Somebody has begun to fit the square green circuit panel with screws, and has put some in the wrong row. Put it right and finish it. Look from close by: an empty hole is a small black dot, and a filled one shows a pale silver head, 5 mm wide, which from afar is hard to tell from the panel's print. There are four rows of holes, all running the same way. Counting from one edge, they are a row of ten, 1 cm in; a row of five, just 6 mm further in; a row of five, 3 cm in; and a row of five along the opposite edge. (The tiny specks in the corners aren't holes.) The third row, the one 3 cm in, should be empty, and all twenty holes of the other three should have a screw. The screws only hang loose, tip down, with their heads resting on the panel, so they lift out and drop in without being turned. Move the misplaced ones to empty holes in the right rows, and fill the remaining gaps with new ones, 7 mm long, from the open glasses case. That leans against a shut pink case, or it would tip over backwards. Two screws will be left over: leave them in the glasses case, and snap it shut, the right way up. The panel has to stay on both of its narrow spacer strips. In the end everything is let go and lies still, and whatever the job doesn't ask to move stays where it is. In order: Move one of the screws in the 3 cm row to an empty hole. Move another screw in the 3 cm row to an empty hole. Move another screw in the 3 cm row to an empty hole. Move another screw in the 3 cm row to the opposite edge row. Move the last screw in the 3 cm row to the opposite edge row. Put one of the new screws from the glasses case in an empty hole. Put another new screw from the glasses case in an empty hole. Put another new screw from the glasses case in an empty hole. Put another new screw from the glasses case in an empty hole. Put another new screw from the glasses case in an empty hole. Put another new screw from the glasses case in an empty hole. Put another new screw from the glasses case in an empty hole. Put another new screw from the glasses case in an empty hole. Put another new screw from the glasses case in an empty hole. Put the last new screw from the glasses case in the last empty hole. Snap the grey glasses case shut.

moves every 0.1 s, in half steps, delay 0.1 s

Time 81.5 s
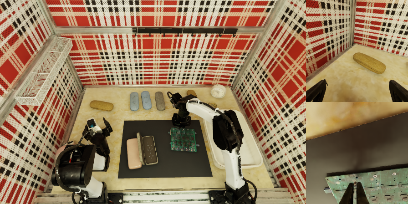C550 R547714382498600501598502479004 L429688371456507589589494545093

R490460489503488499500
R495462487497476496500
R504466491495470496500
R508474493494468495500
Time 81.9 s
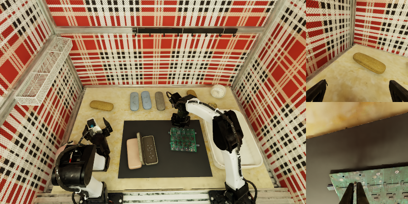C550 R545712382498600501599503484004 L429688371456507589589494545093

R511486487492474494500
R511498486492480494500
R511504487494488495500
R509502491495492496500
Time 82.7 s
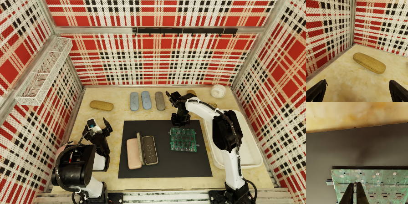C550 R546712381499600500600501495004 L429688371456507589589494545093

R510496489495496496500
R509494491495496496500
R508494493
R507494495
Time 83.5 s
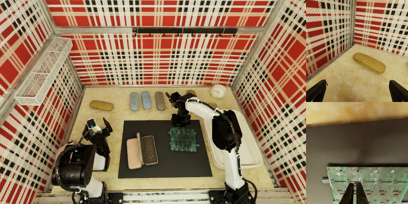C550 R547712380500600497600500497004 L429688371456507589589494545093

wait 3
R501506503
R503512504
R503518504
R504524502
R504526500
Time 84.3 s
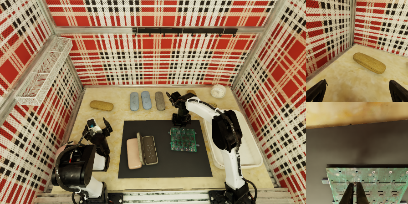C550 R547712381501600498600499497004 L429688371456507589589494545093

R504526497
R504524497
R503520495
R503518495
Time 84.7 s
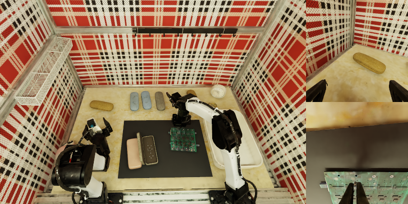C550 R547714381500600498600500497004 L429688371456507589589494545093

R503516495
R503514495
R503514495
R503514495
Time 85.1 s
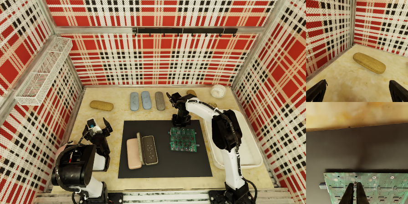C550 R547715381500600498600500497004 L429688371456507589589494545093

R503512495
R502508496
hold
hold
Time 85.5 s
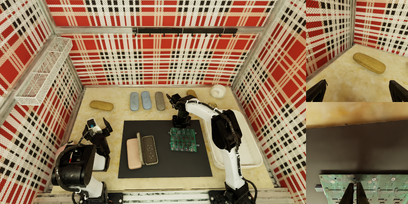C550 R548716380501600497600499497004 L429688371456507589589494545093

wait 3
R499504502
R499508502
R496508503
R499506502
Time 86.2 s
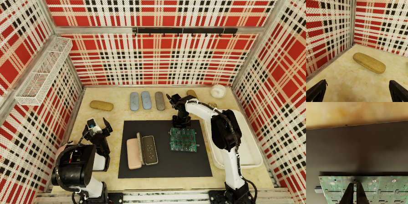C550 R548717381501600497600499497004 L429688371456507589589494545093

R497502501
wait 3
R496502503502500501500
R495502506504500502500
R495502506
R495502506
R495502506
R495500506
R495500506
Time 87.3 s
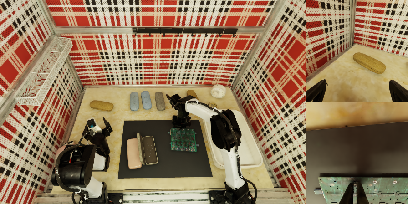C550 R548717381501600497600499497004 L429688371456507589589494545093

R496500505
hold
hold
hold
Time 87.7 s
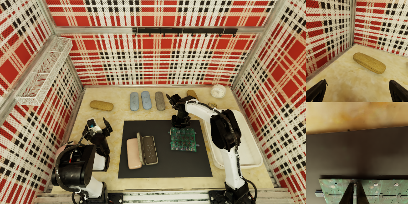C550 R547718382500600499600500497004 L429688371456507589589494545093

hold
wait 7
R501498498500500500514
R501498498500500500506
hold
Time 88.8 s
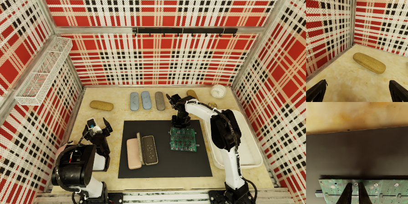C550 R547718382500600499600500497011 L429688371456507589589494545093

hold
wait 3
R497476505505500504500
R496456509510500507500
R493448510512500508500
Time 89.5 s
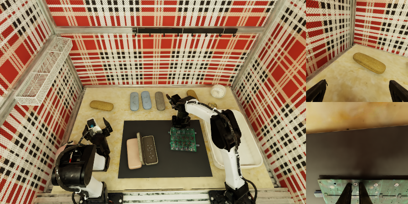C550 R547718381500600499600500497009 L429688371456507589589494545093

R492444512514500509500
R485458480506496505500
R481474447500492500500
R484484446498492499500
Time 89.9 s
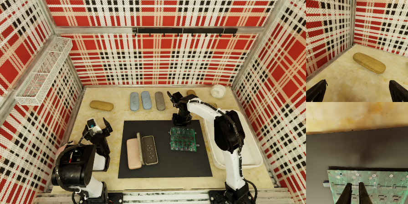C550 R547713381498600503600502497009 L429688371456507589589494545093

R474486434498490499500
R473486431500492500500
R474488425500494500500
R477484451
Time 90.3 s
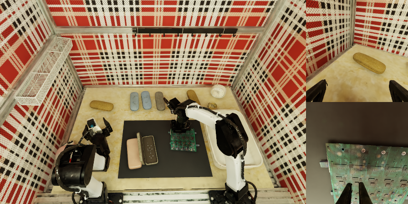C550 R545713369501600499600500503009 L429688371456507589589494545093

R478488463503496504500
R480492468503498504500
R481498462501498503500
R478494463501496503500
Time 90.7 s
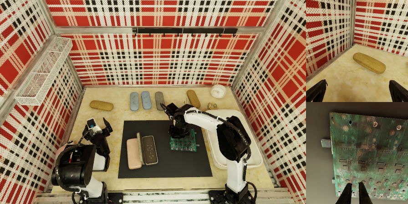C550 R543713362501600498600499506009 L429688371456507589589494545093

R480492473
R484490479503498504500
R485490486
R486494489
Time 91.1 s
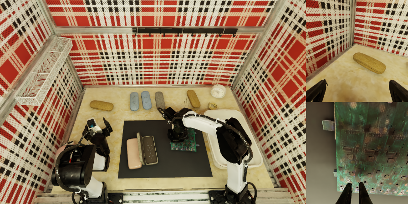C550 R541714357502600497600498508009 L429688371456507589589494545093

R486498491
R487502489
R485502490
R486498493
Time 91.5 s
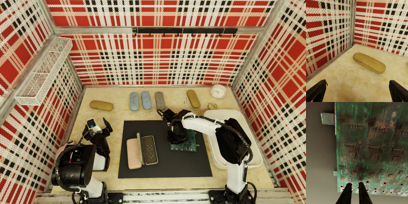C550 R541716355503600497600498509009 L429688371456507589589494545093

R486494498
R489492499
R489490499
R490490497
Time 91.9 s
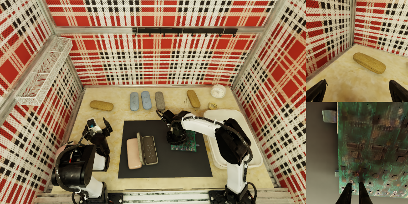C550 R540717355502600498600498508009 L429688371456507589589494545093

R490490497
R492490498
R494492499
R496494500
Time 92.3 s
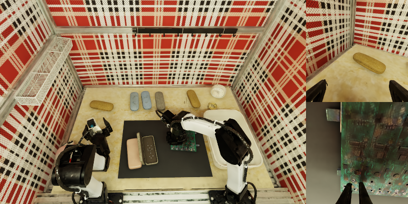C550 R539716355501600498600499508009 L429688371456507589589494545093

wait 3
R497506501
R495510502
R493516501
R493518501499500502500
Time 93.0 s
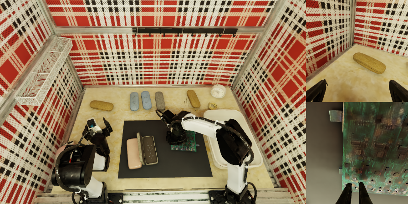C550 R539716355501600499600499508009 L429688371456507589589494545093

R497520496
R503524493496500498500
R506522492495500496500
R503516495
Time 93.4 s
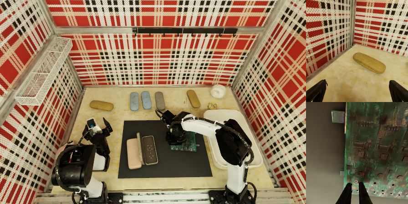C550 R538717355500600499600500508009 L429688371456507589589494545093

R502514496
R504514497
R504514497
R504514497
R504514497
R504514497
R503512499
R503508499
